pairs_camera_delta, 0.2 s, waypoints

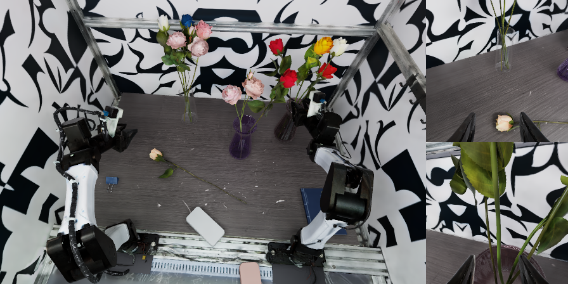R 344 -155 912, -26 -78 56, 96 -19 18, 46. L -302 -47 817, 44 -44 78, 87 41 -26, 46. Camera 928, 1 -54 -84

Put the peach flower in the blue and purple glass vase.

R: position x=+4 y=+31 z=-40 rotation rx=+1.2 ry=+0.6 rz=-1.0 grip=+1 | L: position x=+0 y=+0 z=+0
